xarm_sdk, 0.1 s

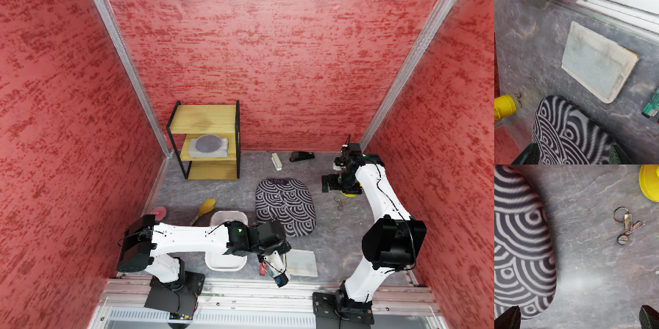R 382 -281 183, 20 2 -98, 5 -100 -1, 86. L 124 -73 151, 21 -60 -77, -32 70 -63, 50. Camera -118 13 883, 64 10 -76, 14 -99 -1
right.set_servo_cartesian([382.0, -280.7, 182.9, -179.6, -11.8, 2.8])
right.set_gripper_position(839)
left.set_servo_cartesian([124.2, -73.2, 151.2, -140.6, -2.9, -157.6])
left.set_gripper_position(484)

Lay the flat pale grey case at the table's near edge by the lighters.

finish()
